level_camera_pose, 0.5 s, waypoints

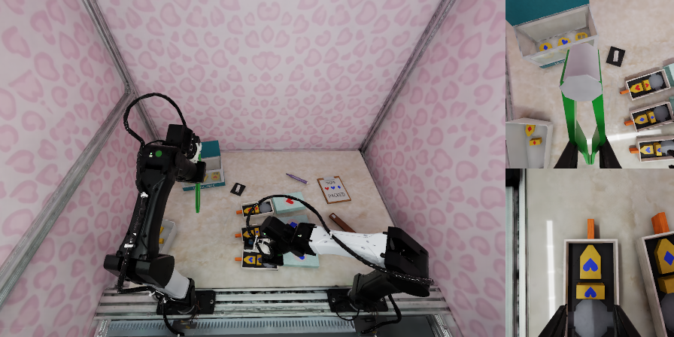R 31 816 252, -49 87 2, 4 0 100, 41. L -195 575 443, 6 89 46, 99 -1 -12, 19. Camera 893, 0 77 64, 100 0 0
R508704313451587502504500600041 L451644361506589546599499488019

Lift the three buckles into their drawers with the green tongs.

R508704313451587502504500600040 L451638383503577564600502494008
